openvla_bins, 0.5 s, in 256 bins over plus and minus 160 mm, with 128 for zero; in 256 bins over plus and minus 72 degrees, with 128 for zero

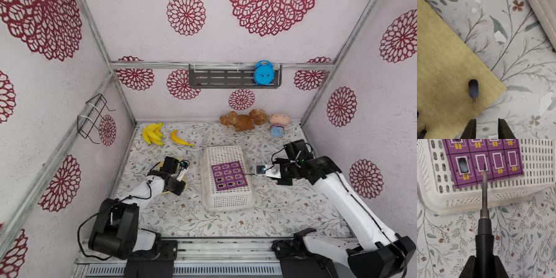R 262 149 762, -33 27 90, 4 -95 30, 15. L -146 240 894, 19 38 91, 88 34 -32, 21. Camera 886, 1 -64 -77

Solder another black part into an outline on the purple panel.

128 129 128 128 128 128 0 128 128 131 128 128 128 60
